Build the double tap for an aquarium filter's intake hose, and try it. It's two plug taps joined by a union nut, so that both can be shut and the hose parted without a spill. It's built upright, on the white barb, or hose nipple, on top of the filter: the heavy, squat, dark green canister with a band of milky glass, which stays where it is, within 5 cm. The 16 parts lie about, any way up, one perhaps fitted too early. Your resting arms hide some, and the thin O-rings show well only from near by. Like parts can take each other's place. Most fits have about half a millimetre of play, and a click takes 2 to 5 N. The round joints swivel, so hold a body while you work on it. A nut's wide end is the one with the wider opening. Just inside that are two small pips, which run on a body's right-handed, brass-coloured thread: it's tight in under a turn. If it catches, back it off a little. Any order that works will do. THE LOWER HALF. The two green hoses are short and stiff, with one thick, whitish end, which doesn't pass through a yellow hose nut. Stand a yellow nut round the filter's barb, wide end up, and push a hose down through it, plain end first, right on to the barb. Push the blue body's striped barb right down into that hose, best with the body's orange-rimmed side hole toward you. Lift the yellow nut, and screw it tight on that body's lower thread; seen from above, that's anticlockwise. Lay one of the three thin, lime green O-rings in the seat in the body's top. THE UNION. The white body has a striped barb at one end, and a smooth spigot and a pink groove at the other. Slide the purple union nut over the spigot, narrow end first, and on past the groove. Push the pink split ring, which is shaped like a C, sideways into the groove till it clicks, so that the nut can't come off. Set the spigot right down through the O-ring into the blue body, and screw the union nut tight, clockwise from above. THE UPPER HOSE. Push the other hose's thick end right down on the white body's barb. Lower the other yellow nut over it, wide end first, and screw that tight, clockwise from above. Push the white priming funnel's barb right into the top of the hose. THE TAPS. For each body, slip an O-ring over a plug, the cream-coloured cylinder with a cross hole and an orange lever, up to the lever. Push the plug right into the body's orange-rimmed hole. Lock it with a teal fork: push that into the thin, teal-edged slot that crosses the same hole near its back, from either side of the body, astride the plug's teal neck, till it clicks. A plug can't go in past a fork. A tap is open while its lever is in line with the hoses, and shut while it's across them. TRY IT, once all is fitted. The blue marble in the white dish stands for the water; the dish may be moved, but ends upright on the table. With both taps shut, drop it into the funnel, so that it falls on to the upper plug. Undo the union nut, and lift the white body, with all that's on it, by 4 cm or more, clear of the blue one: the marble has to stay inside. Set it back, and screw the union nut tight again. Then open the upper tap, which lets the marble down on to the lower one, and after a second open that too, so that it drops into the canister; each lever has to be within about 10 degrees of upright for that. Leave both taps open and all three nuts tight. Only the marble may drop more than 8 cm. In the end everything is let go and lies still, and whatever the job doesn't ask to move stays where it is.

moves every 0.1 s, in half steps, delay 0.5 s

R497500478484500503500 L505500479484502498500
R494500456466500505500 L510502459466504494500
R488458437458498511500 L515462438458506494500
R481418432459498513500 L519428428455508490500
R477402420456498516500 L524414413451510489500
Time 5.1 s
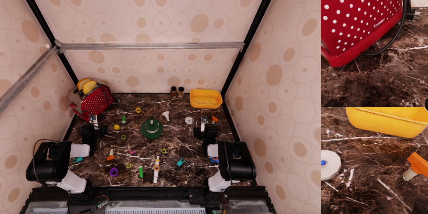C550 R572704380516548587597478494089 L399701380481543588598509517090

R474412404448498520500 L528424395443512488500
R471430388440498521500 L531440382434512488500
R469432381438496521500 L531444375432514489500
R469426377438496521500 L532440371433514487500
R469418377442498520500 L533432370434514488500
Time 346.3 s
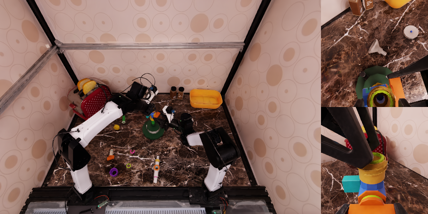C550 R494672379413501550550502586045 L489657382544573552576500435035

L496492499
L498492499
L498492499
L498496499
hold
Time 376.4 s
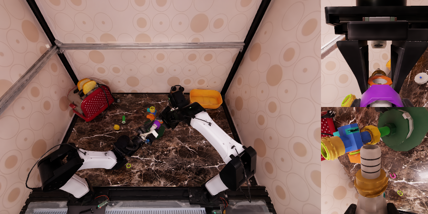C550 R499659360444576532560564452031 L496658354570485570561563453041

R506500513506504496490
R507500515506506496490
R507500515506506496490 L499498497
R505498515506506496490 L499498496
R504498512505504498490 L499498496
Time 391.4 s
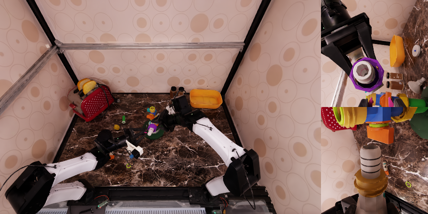C550 R492659356422559522554580474031 L482662346590501544506599486026

L501492498
L499496497
L499496497
hold
hold
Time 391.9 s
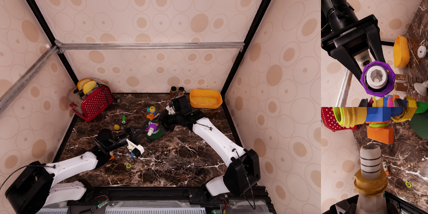C550 R492659356422559522553580474031 L483659346590499544507599488026

hold
hold
hold
L502502501497498501500
L504500499
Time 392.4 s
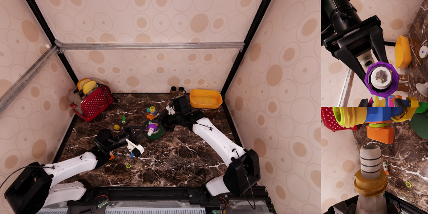C550 R492659356422559522553580474031 L483658346590498544508599489026

L507500498
L507498498
L507498498498500499500
L507498498
L507498498
L504498499
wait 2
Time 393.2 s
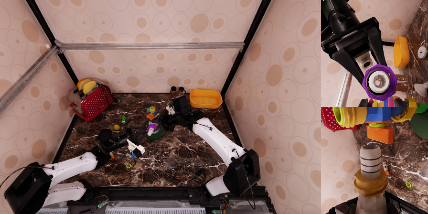C550 R492659356422559522553580474031 L484658345590499545507599488026

hold
hold
L503498503
L506498502
L508500501
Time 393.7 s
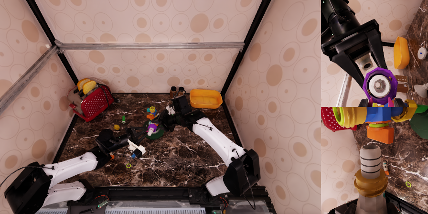C550 R492659356422559522553580474031 L484658345590499544507599488026

L509504499
L509506499
L509508499
L511508498
L510506497
L507504498
L504502501
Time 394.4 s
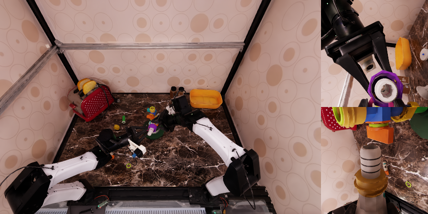C550 R492659356422559522554580474031 L485656345589498545508599488026

L504502501
L504502499
hold
hold
hold
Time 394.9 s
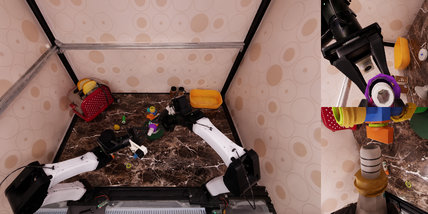C550 R492659355422559522554580474031 L486657344589499545508599487026

hold
L501500503
L501502503
L504502499
L506500496
R495494502501500503490 L509496486500506500500
R492490506503500503490 L511494481503512499500
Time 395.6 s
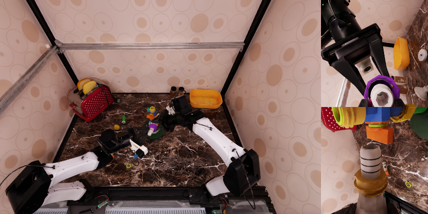C550 R492659356422559522554580474031 L487657344589499545507599487026

R491490507505500504490 L511494481503512499500
R488488509505500504490 L513492475503514499500
R486486510506500506490 L517492470503518499500
R486486510506500506490 L516492472503518499500
R488488511507500505490 L514492473503516499500
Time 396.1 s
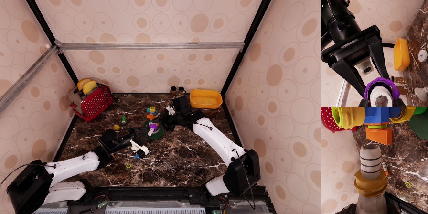C550 R492659356422559522554580473031 L488657344589499545507599487026

R490490511507500505490 L514494473503514499500
R492492510506500502490 L513496481501510498500
R497496509 L510498489500504500500
R499496510 L513498488
R499496510 L516498484500506500500
R499498508 L515500482500508500500
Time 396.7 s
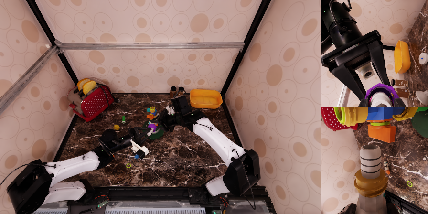C550 R491658355421558521553581474031 L489656343591498542508599488026

R498498506 L515500480500510500500
R498498506 L514500479500510500500
R498498506 L514500479500512500500
R496498505 L514500479500512500500
R498498506 L514500479500512500500
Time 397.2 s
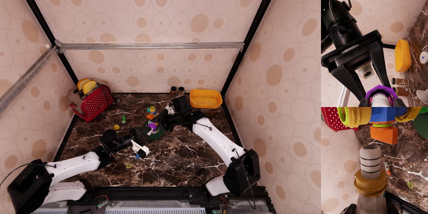C550 R491658356421558522552581474031 L489656344590498544508599488026

R496498505 L514500479500512500500
R497498503 L512500479500512500500
R497498503 L511498481500512500500
R497496503 L511498481500510500500
R497496503 L511498481500510500500
R497498503 L511498481500510500500
